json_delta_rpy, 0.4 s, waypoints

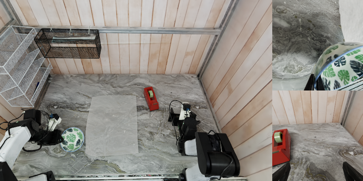R 363 -330 115, 97 -8 -22, -9 -100 -1, 93. L 211 301 84, 20 -31 -93, -6 -95 31, 5. Camera -115 -61 877, 63 -2 -77, -2 -100 2

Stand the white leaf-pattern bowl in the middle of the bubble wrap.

{"left": {"position": {"x": 5.9, "y": -5.1, "z": 3.9}, "rotation": {"roll": -2.2, "pitch": -1.5, "yaw": -0.3}, "grip": 0.00}}
